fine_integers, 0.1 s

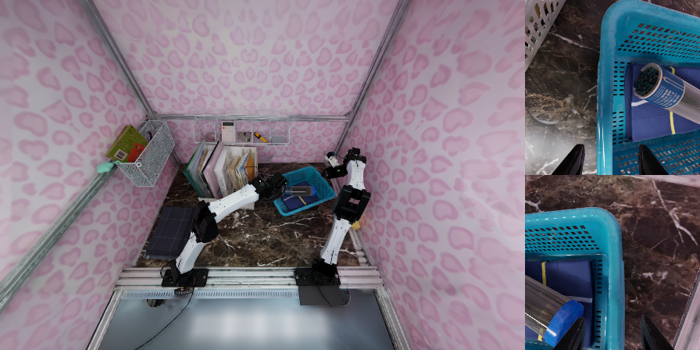R 503 -437 144, 44 36 -82, 36 -91 -21, 46. L 357 -111 144, 47 -19 -86, 35 -86 38, 45. Camera -120 -58 884, 64 0 -76, -1 -100 -1
50343,-43705,14355,-27043,-4335,-7376,4620,35744,-11115,14351,26986,6289,6095,4527

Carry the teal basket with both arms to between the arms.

50195,-43605,13341,-27191,-4330,-6950,4676,35788,-11373,13337,27042,6148,5736,4628
